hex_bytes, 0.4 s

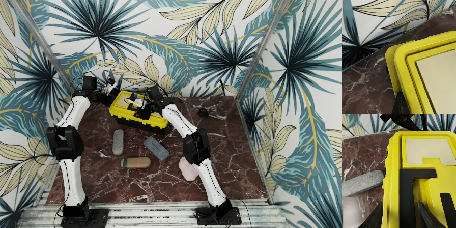R -186 747 573, -76 61 23, 28 -1 96, 50. L -335 755 677, 39 72 58, 83 -1 -55, 0. Camera 925, 0 80 60, 100 0 0

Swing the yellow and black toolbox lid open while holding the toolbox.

7FE8077FB8027F37FFC6871374576B62A86A5B3FFF
